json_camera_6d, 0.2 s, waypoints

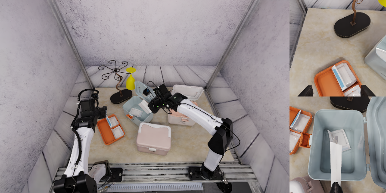R 30 62 810, -51 19 84, 61 -60 51, 1. L -285 85 786, -7 -15 99, 100 -6 6, 60. Camera 900, 1 -65 -76
{"right": {"position": [0.030, 0.062, 0.810], "rotation": [-0.600, -0.776, -0.196, 0.613, -0.603, 0.511], "gripper": 0.001}, "left": {"position": [-0.285, 0.085, 0.786], "rotation": [-0.052, -0.987, -0.152, 0.996, -0.061, 0.058], "gripper": 0.060}}

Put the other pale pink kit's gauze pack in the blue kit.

{"right": {"position": [0.028, 0.054, 0.811], "rotation": [-0.575, -0.785, -0.229, 0.633, -0.605, 0.483], "gripper": 0.000}, "left": {"position": [-0.285, 0.084, 0.786], "rotation": [-0.052, -0.987, -0.152, 0.996, -0.062, 0.060], "gripper": 0.060}}
